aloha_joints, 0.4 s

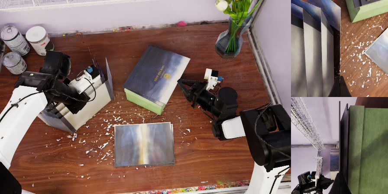R joints 11 118 40 72 -37 87, 435 -117 110, 67 74 -7, -4 -6 -100, 1. L joints -8 93 76 -56 11 34, 350 216 140, 25 -24 -94, -70 -71 0, 1. Camera 9 -6 874, 43 2 -90, 1 -100 -2
[-0.148, 1.629, 1.328, -0.971, 0.186, 0.592, 0.02, 0.191, 2.051, 0.705, 1.261, -0.642, 1.520, 0.01]

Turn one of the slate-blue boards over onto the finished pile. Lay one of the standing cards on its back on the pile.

[-0.164, 1.611, 1.374, -1.034, 0.180, 0.575, 0.00, 0.181, 1.974, 0.677, 1.216, -0.651, 1.517, 0.00]
